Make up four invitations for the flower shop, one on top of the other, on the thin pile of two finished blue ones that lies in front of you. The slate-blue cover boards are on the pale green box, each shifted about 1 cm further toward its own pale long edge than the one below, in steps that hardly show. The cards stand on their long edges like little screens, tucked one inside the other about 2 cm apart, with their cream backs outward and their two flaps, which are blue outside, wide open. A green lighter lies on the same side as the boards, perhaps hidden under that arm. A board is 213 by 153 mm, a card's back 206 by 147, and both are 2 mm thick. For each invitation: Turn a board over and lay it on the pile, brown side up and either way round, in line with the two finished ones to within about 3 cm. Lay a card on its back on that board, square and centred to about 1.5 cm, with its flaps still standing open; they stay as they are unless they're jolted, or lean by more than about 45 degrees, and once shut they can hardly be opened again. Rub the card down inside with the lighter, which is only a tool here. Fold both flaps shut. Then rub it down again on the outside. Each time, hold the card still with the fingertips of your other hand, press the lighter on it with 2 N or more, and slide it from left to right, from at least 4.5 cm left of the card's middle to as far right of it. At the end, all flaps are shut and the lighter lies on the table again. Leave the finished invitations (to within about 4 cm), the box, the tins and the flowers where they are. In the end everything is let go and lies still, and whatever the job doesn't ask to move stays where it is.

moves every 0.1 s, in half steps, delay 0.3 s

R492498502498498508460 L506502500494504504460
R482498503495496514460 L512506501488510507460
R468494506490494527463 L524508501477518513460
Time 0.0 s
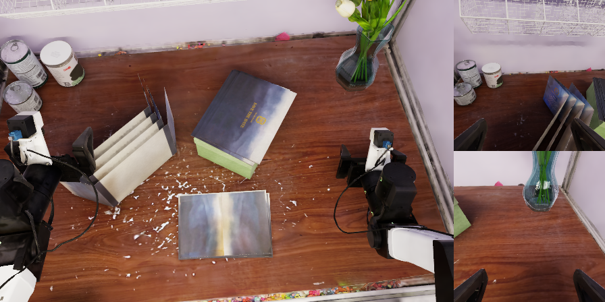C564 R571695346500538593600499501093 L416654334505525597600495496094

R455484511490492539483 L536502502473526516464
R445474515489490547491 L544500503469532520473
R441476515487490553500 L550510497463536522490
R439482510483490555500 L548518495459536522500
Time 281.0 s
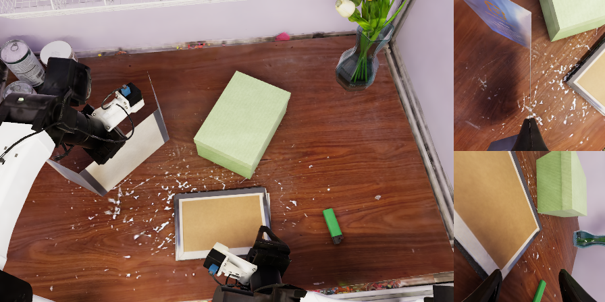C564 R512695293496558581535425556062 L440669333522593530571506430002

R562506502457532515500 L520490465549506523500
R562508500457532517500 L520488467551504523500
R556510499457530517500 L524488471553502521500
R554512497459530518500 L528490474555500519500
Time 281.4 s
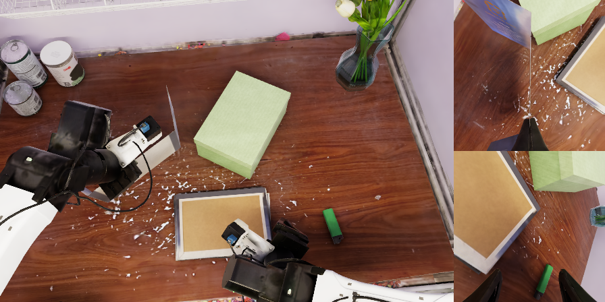C564 R521695296505571570552438559062 L448666321519587546562526426002

R552514495459530520500 L533494476555498517500
R550514495459530520500 L535496478557498515500
R548512495459528522500 L541500482557496513500
R544512495461528522500 L543502485558496509500
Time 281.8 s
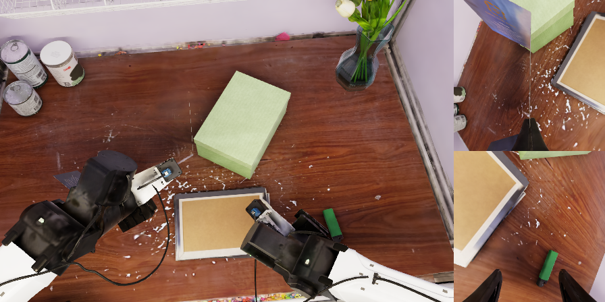C564 R530696299512583555567452557062 L456666311518576562549548427002

R527508490469516518500 L526492500546490503500
R523506487469514516500 L528492500544490501500
R525508489469514516500 L536494498544492499500
R522506493471514516500 L539504490540494500500
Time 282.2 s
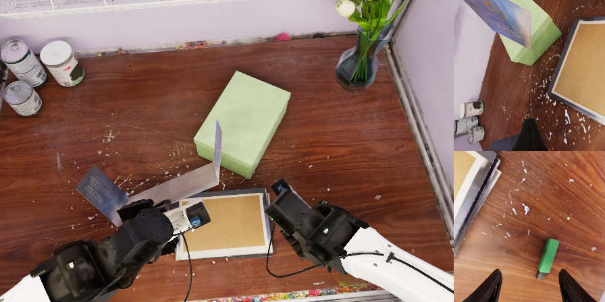C564 R539699302513591539581468548062 L466671303520562575535567435002

R529510492469516514500 L543516489538496502500
R527512490467514516500 L543514489540496500500
R523510489471512516500 L541512488538498500500
R527512492469514516500 L543516485538500502500
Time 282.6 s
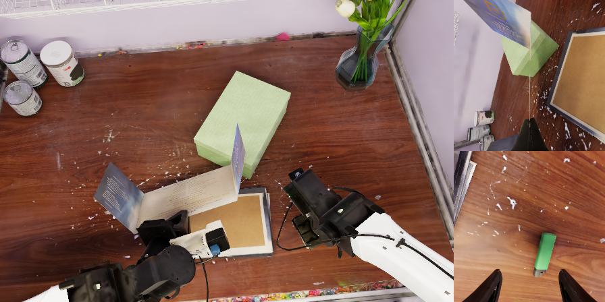C564 R544700303511596528589478541062 L474673299523550583530578445002

R527514490469516518500 L545514483540500502500
R519512489471512516500 L537510486534498502500
R519520489473512516500 L533516486532500504500
R513526487475510517500 L531518488530500504500
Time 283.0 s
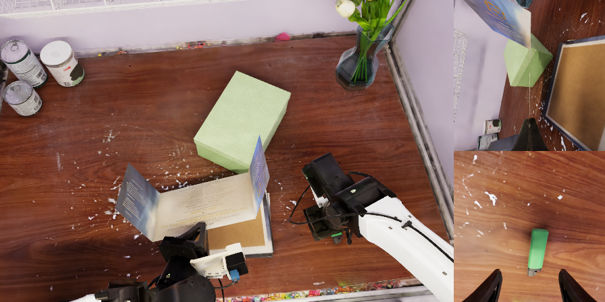C564 R550702304508598515594487532062 L482679294527539588523586455002

R507536486479506515500 L523536491525500512500
R499536488485502511500 L510542499519500513500
R491528487491498512500 L498526506516496507500
R491530483493496510500 L489518511512494505500
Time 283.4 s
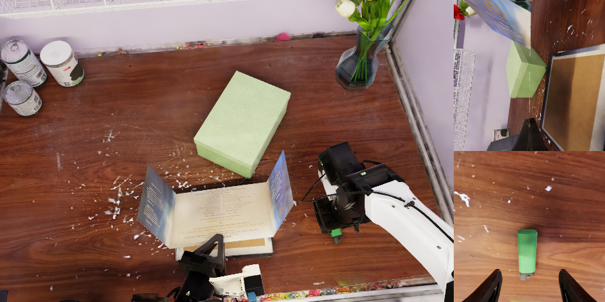C564 R555706305505600504597494524062 L490686290532531590514592464002

R493532484494496508500 L487518513508492504500
R493528484494496508500 L483516513508490504500
R493518484492496508500 L481520513506490506500
R493508484494496508500 L479520515506490506500
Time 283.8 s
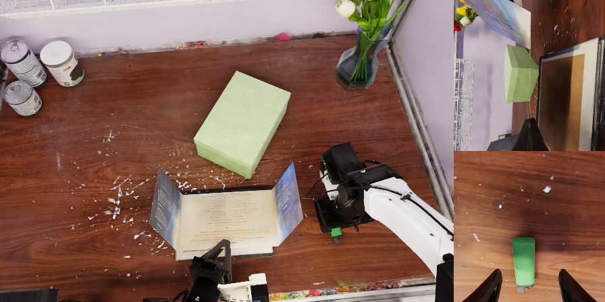C564 R555710306504600502597496522062 L493692290533529590507594467002

R493506484492496508500 L479520517506490506500
R493506482492496508500 L479516515506492506500
R495504480492498508500 L479516515506492506500
R495504482492498506500 L481518515506492506500
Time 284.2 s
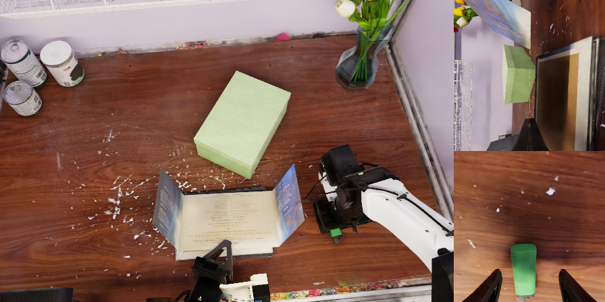C564 R555713306503600503597496522062 L493694290532529590505595468002

R499502484494498504500 L481522515504492506500
R501500488 L481518513504494506500
R502500492 L481510509504494502500
R502498494 L484506507504494502500
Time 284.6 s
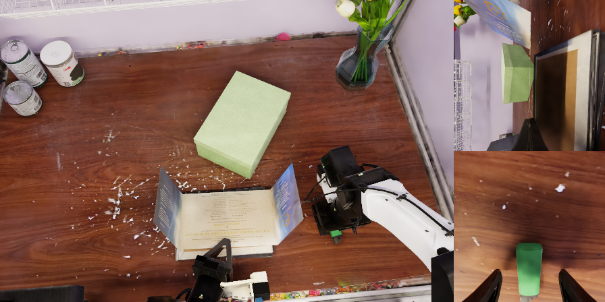C564 R554713305501600501597499524062 L493696292530529591503595468002

L484508507504494502500
L484508507504494502500
L484508507504494502500
L484506505504494502500
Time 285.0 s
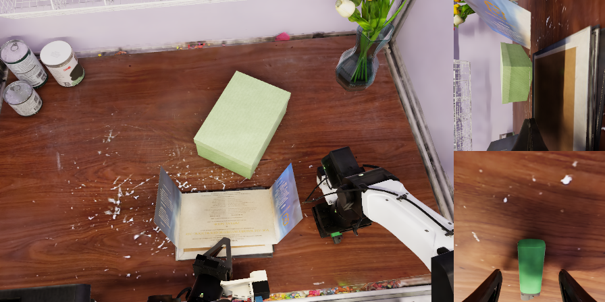C564 R554713303500600499597500524062 L493697292530529591502595469002

L488500505502494502500
L492496504
L494498504
L496498502
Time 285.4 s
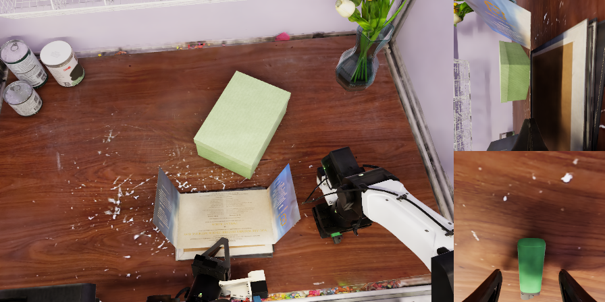C564 R554713303500600499597500524062 L491699292529529591501595469002

hold
hold
hold
L502496500
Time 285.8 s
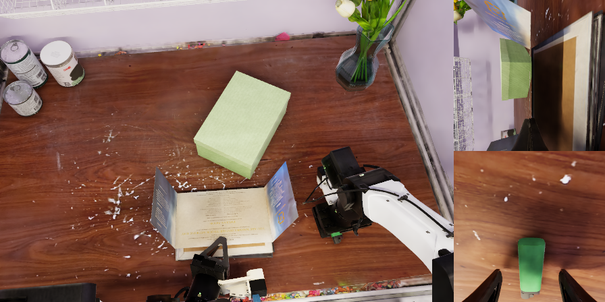C564 R554713303500600499597500524062 L490699293527529592501595470002

L504494500
L504494500
L504494500
L504494500
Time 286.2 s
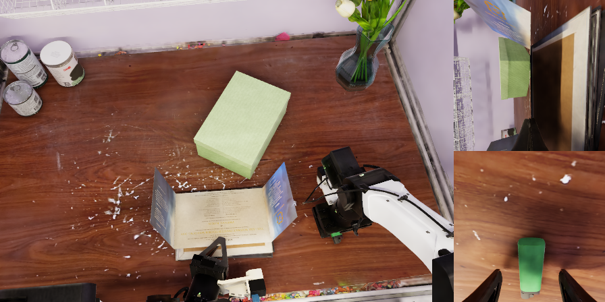C564 R554713303500600499597500524062 L490699293526529592500595470002

L504496500
L504496500
hold
hold
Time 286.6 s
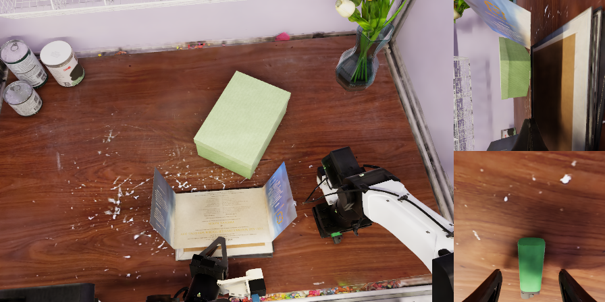C564 R554713303500600499597500524062 L490699293526529592501595470002

hold
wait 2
R500500502500500500460 L500504500500500500540
R500500502500500500460 L500506500500500498540
R500500502500500500460 L500506500500500498540
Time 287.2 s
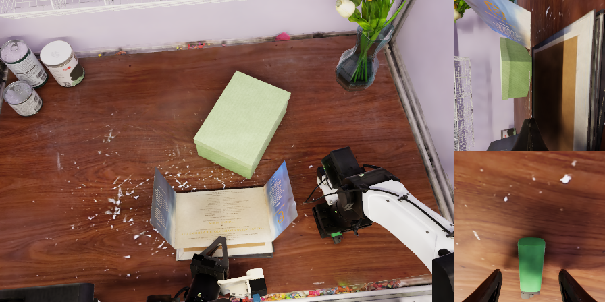C564 R554713303500600499597500524062 L490698293527529592501595470002

R500500502500500500476 L500506500500500500540
R500500502500500500477 L498508500500500502536
R500500502500500500478 L498510500500500502517
R500500502500500500478 L498510500
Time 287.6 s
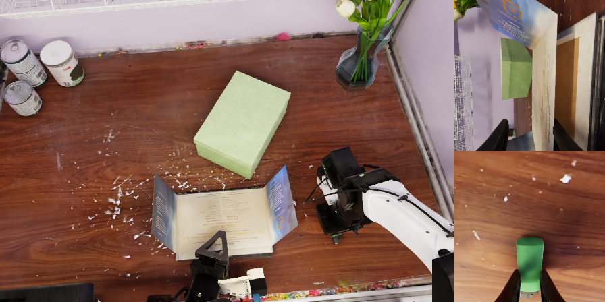C564 R554713303500600499597500524023 L491698293527528592502595470056

L498510500
R494482502502500500490 L498508492
R486462501506498500490 L499504484
R478434503510496503490 L499504480
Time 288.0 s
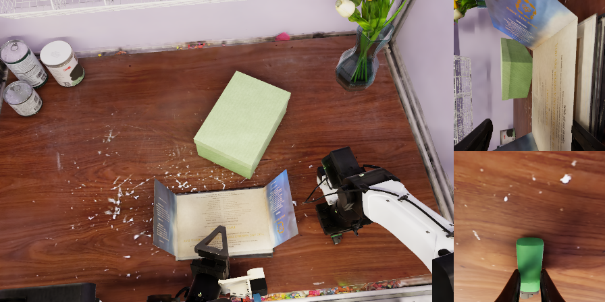C564 R554713303500600499597500524023 L491698293527528592503595470082

R472412506514494505490 L499504478
R474410504512494505490 L499502482
R478420499508496502490 L501498484
R483434491504496502490 L501498486
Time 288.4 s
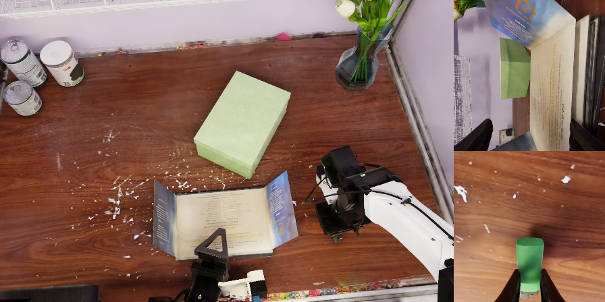C564 R552708304499600502597501526023 L491699292527529592503595470082

R485444491504496500490 L501496488
R488452493 L499496488
R488456497506498500490 L499496490
R492466500 L500496492
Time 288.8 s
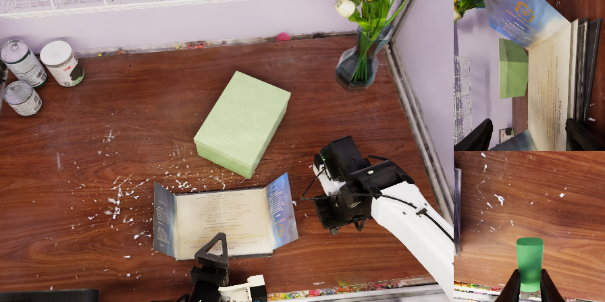C564 R549696305496600508596501529023 L491700290527529592503595469082

R492470500 L500496492
R494472504506500500490 L501496490
R492470506506500500490 L503496488
R492470506508498500490 L503494490
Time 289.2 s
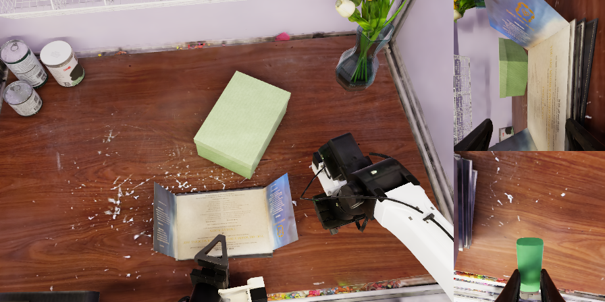C564 R547691304496600508595502530023 L491700289526529592503595469082

R492468506508498500490 L503494490
R494472506508498500490 L500494492
R496476506506500500490 L500494492
R498482506506500500490 L500494494
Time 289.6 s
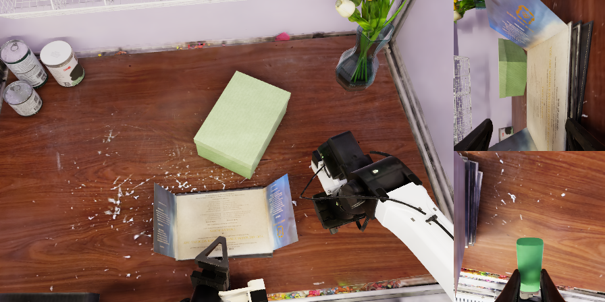C564 R547689303495599509595502531023 L491700288527529592503595469082

R498486506 L500494496
R496486508506500500490 L500492496
R496486508506500500490 L500492496
R496488508 L502492496
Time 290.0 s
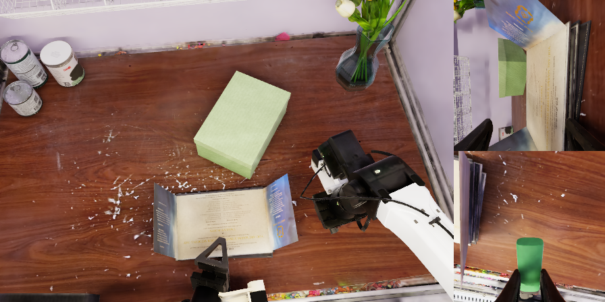C564 R546687303495599509595502531023 L491700287526529592502595469082

R498492506 L502494498
L500494500
L500496500
hold
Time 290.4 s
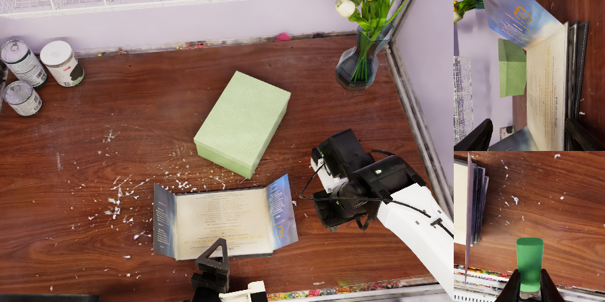C564 R546686304495599511595502531023 L491700287526529592501595470082

hold
hold
hold
R484484501504498502490 L500500500500502500460
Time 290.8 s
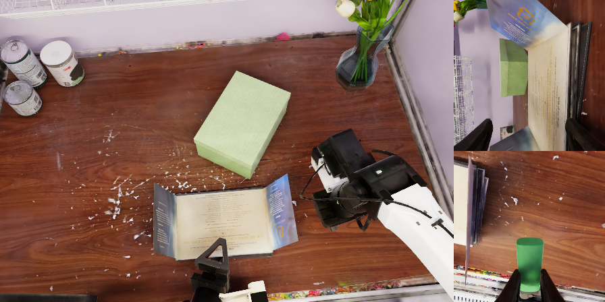C564 R546686304495599512595501531023 L491699287526529592502595470082

R466466502510496503490 L500500500500502500460
R448448503514492505490 L500500500500502500460
R440442500514494505490 L500502500500502500460
R440442498514496505490 L498502500500502502466
R462464498508500502490 L498504500500502502489
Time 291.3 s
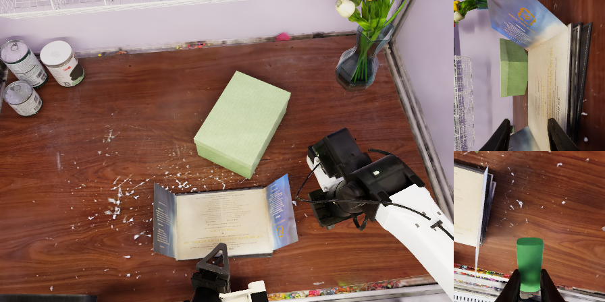C564 R542683305493599515594501534023 L491699287526528592502595470039

R458480498504502500490 L494506500496502504500
R448488499500502498490 L494506502492502506500
R426486502502500498490 L492506504488502507500
R444494503 L494510504490500507500
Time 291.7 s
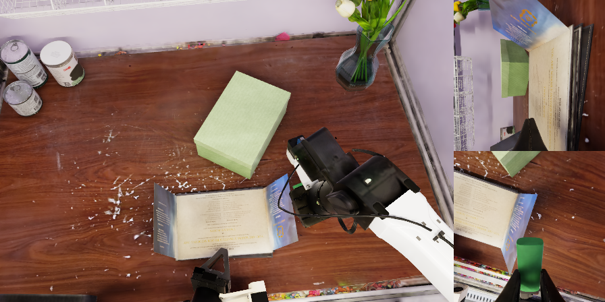C564 R532673304488597523592502539023 L491699287527528592502595470000

R446504503500506498490 L492514506483500509500
R442508503498508496490 L492516506477502513500
R422508505498506496490 L492512508469502512500
R440512504498506498490 L494510506475502511500
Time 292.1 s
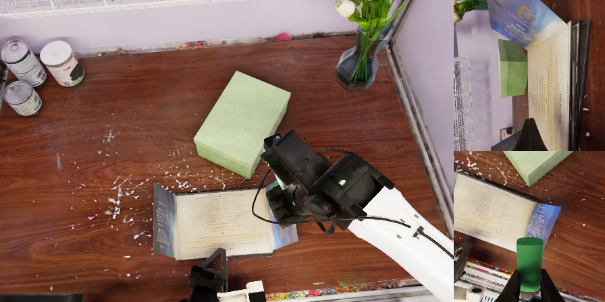C564 R521670304487596524591502541023 L490698287527532591499595467000

R446520505496508498490 L492518504473502512500
R444526505496510496490 L486524501471504518500
R421528507498508496490 L486522503465502518500
R440530502498506496490 L492512500473502512500
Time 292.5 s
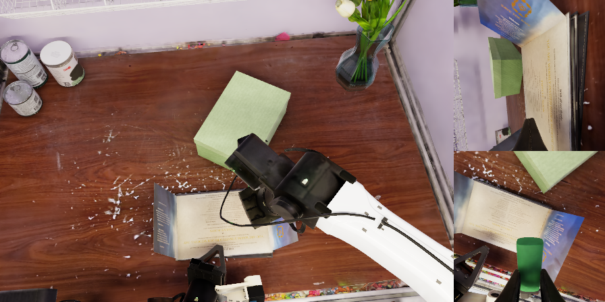C564 R510670303487596524591502541023 L489698288526541587495591458000

R448542501496510496490 L490514497471502512500
R450550505494514496490 L486520497471504514500
R433558508494514496490 L484518503467502516500
R446552505494510496490 L490512499473502512500
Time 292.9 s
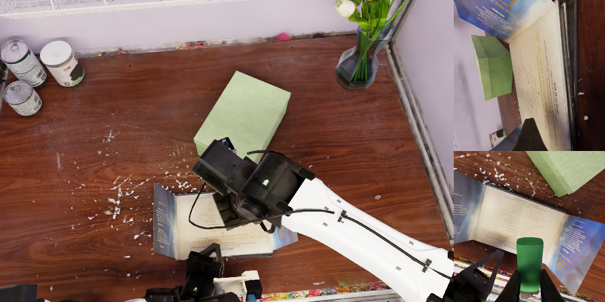C564 R499672303488597522592502540023 L487700289523553581489585448000

R452558503494510498490 L496518496479504511500
R454562503494512498490 L496526492483504509500
R440572504492514498490 L494530496485502509500
R450564503494510498490 L496526498488502507500
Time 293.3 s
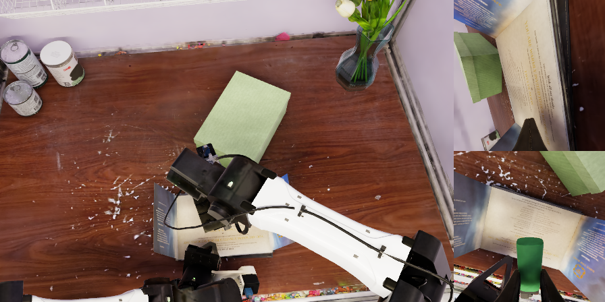C564 R491679302492598519594501535023 L485702290520563575485577438000

R452568501492512498490 L496530498491502510500
R452566499492512500490 L496532498494502508500
R446570499490512499490 L496534498494500508500
R456566495490510497490 L496530498494500506500
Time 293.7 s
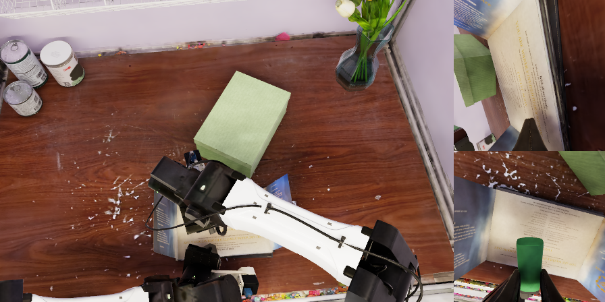C564 R484688302494598517595500531023 L484703290521567571483574435000

R468564494490508497490 L496532500494500506500
R478556495492506500490 L494532500496500504500
R482552497494504500490 L494534500496500506500
R486552497494504500490 L494528498496500506500
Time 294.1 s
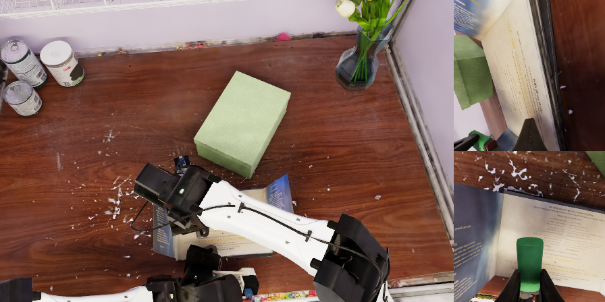C564 R477695302496599515597500526023 L485706290520568571482574435000

R492554496494502498490 L496520500496500504500
R496550494494502498490 L496518500
R502552492494500496490 L494518498496500506500
R507554490492500494490 L492518498496500506500
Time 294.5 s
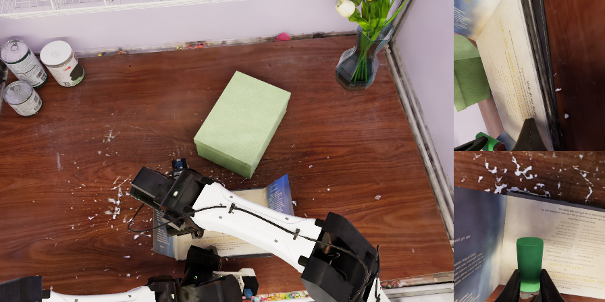C564 R474699303495599515597501524023 L485708290520568571482573434000

R509556488492500492490 L492518498496500506500
R509556488490500491490 L492516498496500506500
R511552489490500491490 L494512500
R511548489492500492490 L496508500
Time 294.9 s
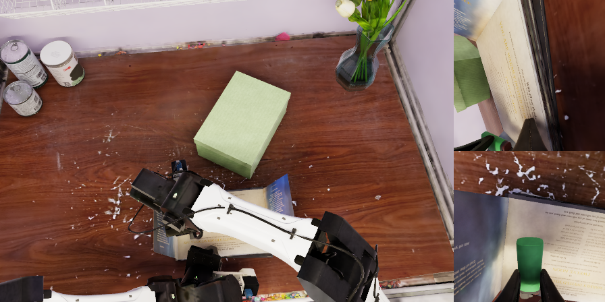C564 R473701303494599515597502523023 L485708290520568570482573434000

R511542491492500492490 L496508500
R511540491492500494490 L496508498
R511538491492498494490 L496506498
R511538491492498494490 L496506498
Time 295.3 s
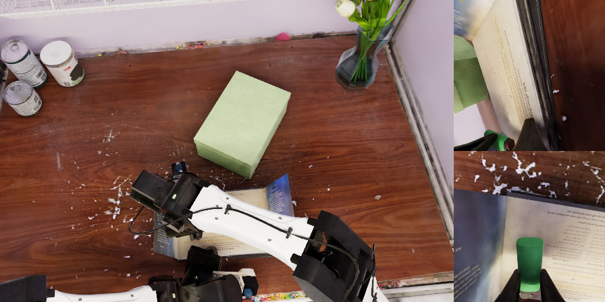C564 R473703303495599514597502523023 L485709290520568570482573434000

R508534492494500494490 L494506498
R506522494496500496490 L494506498
R504514496 L494506500
R506514496 L494504500
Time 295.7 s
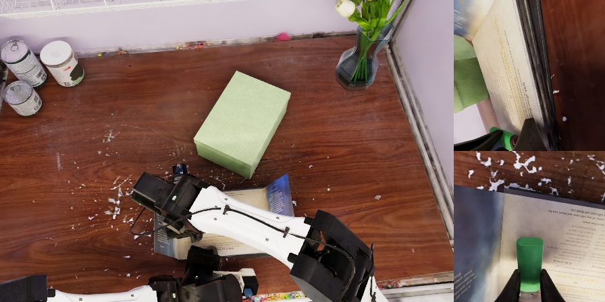C564 R474706302496599513597501523023 L485709290520568570482573434000

R520516497497500490490 L479522489493502512500
R534518498497500484490 L463540480487504521500
R540518498497500482490 L449550475482504529500
R546518497497500480490 L436558470480504535500
R554520493497500476490 L432556470480504537500
R562518494496500474490 L426556470482504539500
R571518492496500470490 L422556469482504541500
R579516493496498468490 L416558469481502543500
R585514491496498466490 L416558469481502543500
R593514491494498464490 L416558469481502543500
R601512494494498464490 L416558469481502543500
R607512494494498464490 L416558469481502543500
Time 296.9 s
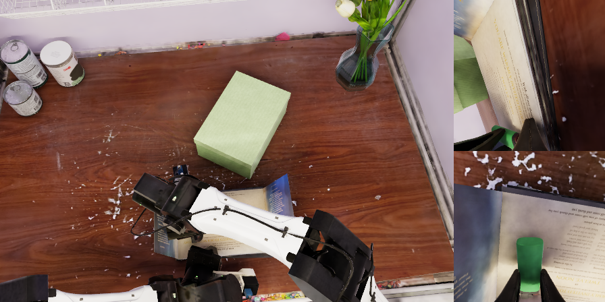C564 R474706302495599513597502523023 L485709290520569570482573434000

R615510495494500462490 L416558469481502543500
R621510495492500459490 L416558469481502543500
R624508495493500457490 L416558469481502543500
R626506497495500458490 L416558469481502543500
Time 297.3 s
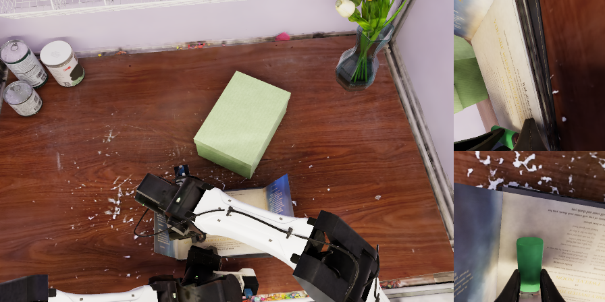C564 R474706302493599513597504523023 L485709290520569570482573434000

R626502497495500458490 L414558469481502545500
R626504497497498458490 L414558469481502545500
R622500497497498458490 L414558469481502545500
R621498495498498460490 L414558469483502543500
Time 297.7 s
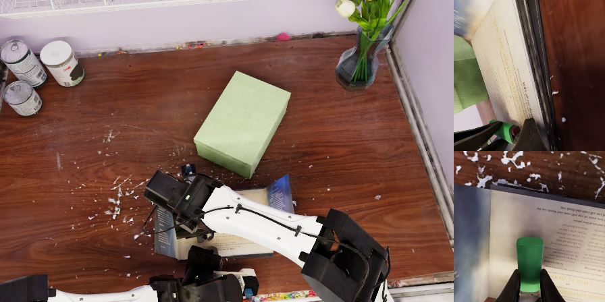C564 R478706302492599512597505523023 L485709290520569570482573434000

R616494497496500462490 L412558469483502543500
R614492497498498462490 L412558469483502543500
R608494498498500466490 L412556469483502543500
R604494496498498468490 L412556469483502545500
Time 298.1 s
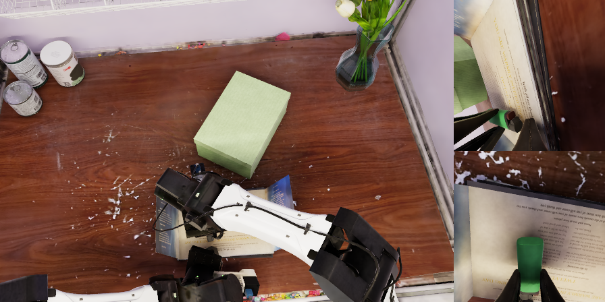C564 R484706303495599511597502523023 L485709290520569569481572433000

R602494498498498470490 L410556469483502545500
R600492498498498470490 L410554469483502545500
R598490498500498470490 L410554467483502545500
R596488498500498470490 L410554467483502545500
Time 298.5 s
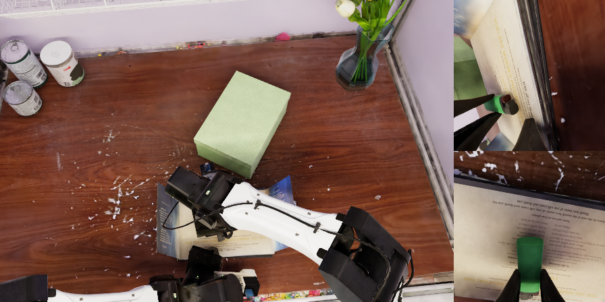C564 R489707303497599511597500523023 L485709290520569569481572433000

R596490500500500470490 L410554467483502545500
R594490500500500472490 L412552467483502543500
R594488500500498472490 L412552467483502543500
R594488502502498472490 L412552467483502543500
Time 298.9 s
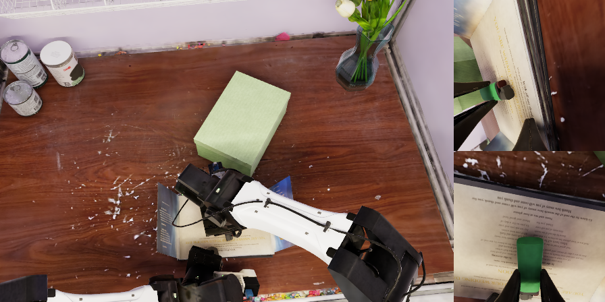C564 R494707303498599510597499523023 L485709289520569569481572433000

R592488501502498474490 L414552467483502543500
R590488501502498474490 L414552467483502543500
R590488501502498474490 L414552467484500541500
R588488501502498474490 L414552467484502541500
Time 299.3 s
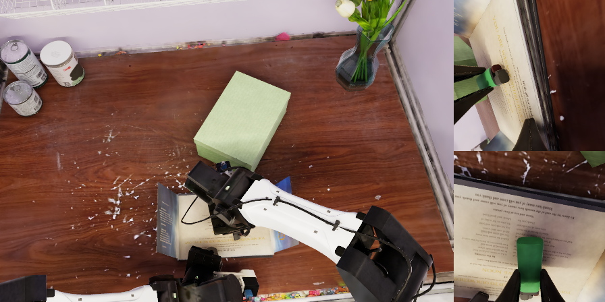C564 R498707304499600509597499523023 L485709289520570569481572433000

R586490503501498476490 L416550467484502541500
R588490503501498476490 L416550467484502541500
R586490503503498476490 L416550467484502541500
R586488503504498474490 L416550467484502541500
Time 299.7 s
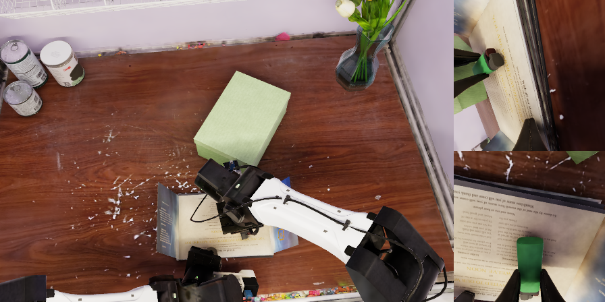C564 R502707304499600509597499523023 L484709289519570569480572433000

R578488501504498474490 L418550467484502541500
R570490500504500474490 L418550467484500541500
R552488501503500480490 L434540472488502533500
R538486502505500484490 L445532475490502525500
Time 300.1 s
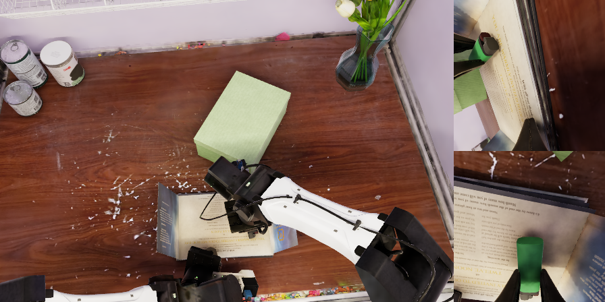C564 R506707305499600508597499524023 L484709289519570569480571433000

R530486504505500488490 L455526479491502521500
R524486505505500490490 L463522482493500518500
R524486505505500490490 L463522482493500518500
R520486505504500492490 L469518482493502516500
R518486505506500492490 L475516484493502512500
R514486507506500494490 L481514487495502510500
R512486507506500494490 L485512487496502508500
R510484509506500496490 L491508489496502506500
R508484508506500498490 L495506490498502504500
R507486510506502496490 L495506490
R508486508506500496490 L495506490
R508486508506500496490 L493508490
R507486510506502496490 L493508490
R507486510506502496490 L493508490
R500500500500500500490 L500500500500500500500
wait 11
L512488501504500494500
L522474505507500488500
L520448503509502486500
L516422501509502486500
L502398502507500486500
L490382505507496488500
L478386505504494492500
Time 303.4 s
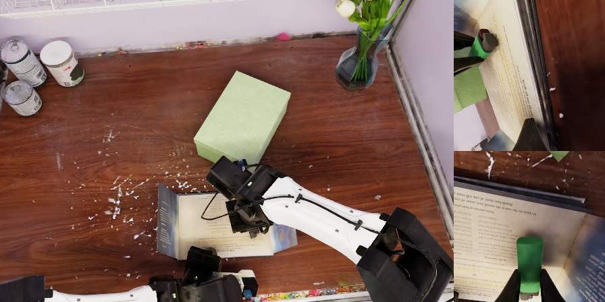C564 R506707305499600509597499524023 L484708289519570569480571433000

L462398504500492498500
L450404505498488500500
L446404505496486500500
L462428502498488498500
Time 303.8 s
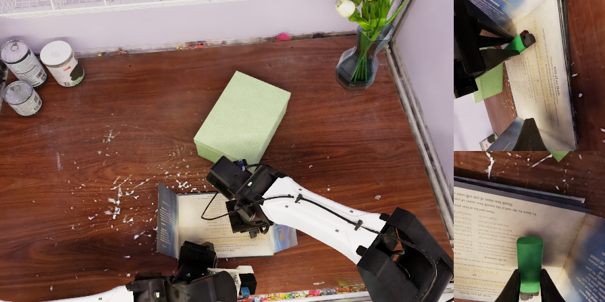C564 R506707305499600509597499524023 L483694289522568570484573434000

L452438501498488496500
L436444502496486498500
L423432507498484494500
L446436507501488490500
